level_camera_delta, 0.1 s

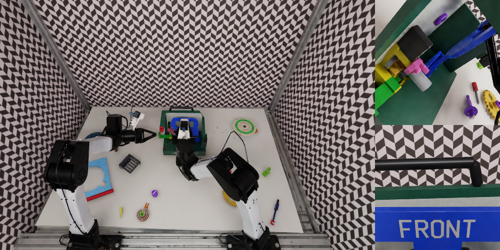R -13 687 566, 3 -4 100, 100 2 -3, 27. L -164 735 548, 94 24 25, 35 -70 -63, 20. Camera 870, 0 77 64, 100 0 0

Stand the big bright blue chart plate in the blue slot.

R498507501500499499473 L500500500500500500499
